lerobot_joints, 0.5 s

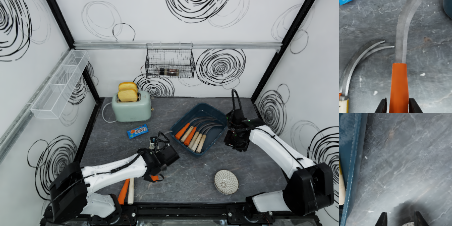R joints 14 81 64 -61 10 43, 276 -262 148, 24 -13 -96, -50 -87 -1, 31. L joints -58 78 50 -48 -30 -59, 210 127 115, 53 8 -84, 9 -100 -4, 24. Camera -132 68 872, 65 -2 -76, -1 -100 1
{"right_j1.pos": 14.4, "right_j2.pos": 80.7, "right_j3.pos": 63.6, "right_j4.pos": -60.8, "right_j5.pos": 10.4, "right_j6.pos": 43.4, "right_grip.pos": 35, "left_j1.pos": -57.5, "left_j2.pos": 77.9, "left_j3.pos": 50.0, "left_j4.pos": -48.2, "left_j5.pos": -29.5, "left_j6.pos": -58.6, "left_grip.pos": 27}

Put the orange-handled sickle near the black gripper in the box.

{"right_j1.pos": 14.4, "right_j2.pos": 80.7, "right_j3.pos": 63.6, "right_j4.pos": -60.8, "right_j5.pos": 10.4, "right_j6.pos": 43.4, "right_grip.pos": 35, "left_j1.pos": -51.9, "left_j2.pos": 107.7, "left_j3.pos": 82.7, "left_j4.pos": -40.6, "left_j5.pos": -22.3, "left_j6.pos": -37.5, "left_grip.pos": 0}
